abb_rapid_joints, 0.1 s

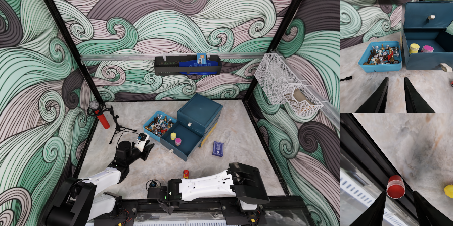R joints 87 107 70 -49 5 33, 31 46 37, 10 9 -99, 81 -59 3, 56. L joints -16 70 14 34 22 8, 299 148 118, 72 -60 -34, -64 -77 0, 32. Camera -130 38 871, 65 0 -76, -2 -100 -1
T_ROB_R: MoveAbsJ [87.0,106.5,70.4,-48.9,5.2,33.2], vmax, fine, tool0;
T_ROB_R: g_MoveTo 55.7;
T_ROB_L: MoveAbsJ [-16.4,70.3,14.4,33.9,21.7,8.1], vmax, fine, tool0;
T_ROB_L: g_MoveTo 31.9;

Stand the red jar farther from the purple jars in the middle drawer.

T_ROB_R: MoveAbsJ [86.6,108.3,69.4,-43.1,4.8,32.3], vmax, fine, tool0;
T_ROB_R: g_MoveTo 56.2;
T_ROB_L: g_MoveTo 31.8;
